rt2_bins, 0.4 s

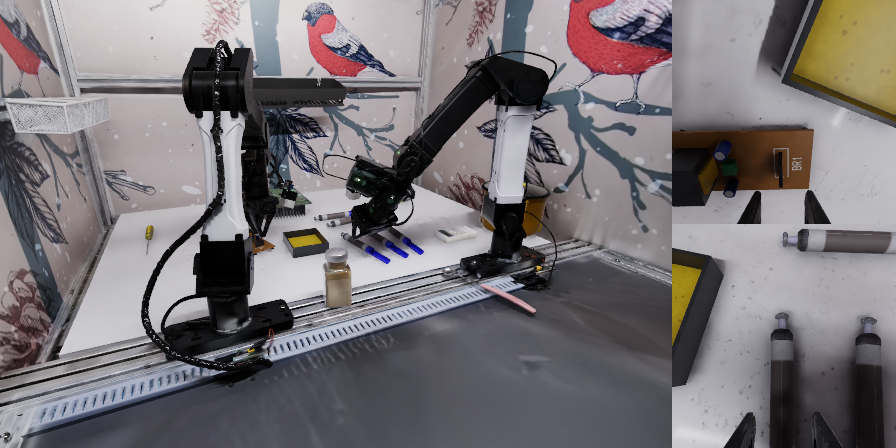R 215 -49 43, 60 11 -79, 18 -98 0, 37. L 311 190 54, -1 1 -100, -94 -34 1, 27. Camera -511 336 390, 85 -37 -37, -40 -92 0

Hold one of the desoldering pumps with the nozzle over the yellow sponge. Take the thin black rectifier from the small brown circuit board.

0 126 128 116 128 128 128 154 129 130 117 128 128 128 196
